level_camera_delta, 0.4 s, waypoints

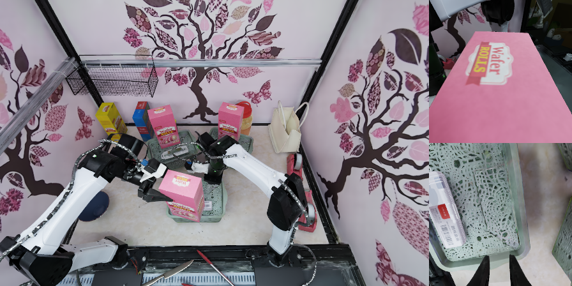R -14 714 388, -19 98 4, 18 -1 98, 22. L -129 547 266, 91 33 -24, -26 0 -97, 61. Camera 891, 0 77 64, 100 0 0

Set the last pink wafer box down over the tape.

R437524502503478504478 L500500500500500500460
